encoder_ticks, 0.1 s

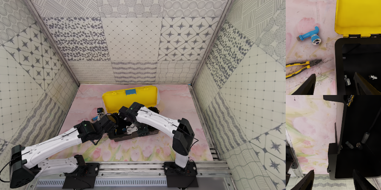R joints 58 103 94 -91 15 -43, 193 -87 165, 11 -28 -95, 98 20 6, 66. L joints -53 66 52 -52 -35 -54, 227 165 167, 65 6 -76, 14 -99 5, 67. Camera -120 -70 884, 63 -1 -77, -1 -100 0
2704,3217,3115,1013,2221,1556,66,1449,2794,2641,1456,1653,1432,67

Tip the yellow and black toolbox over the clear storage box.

2704,3217,3115,1013,2221,1556,67,1428,2809,2642,1470,1617,1401,67
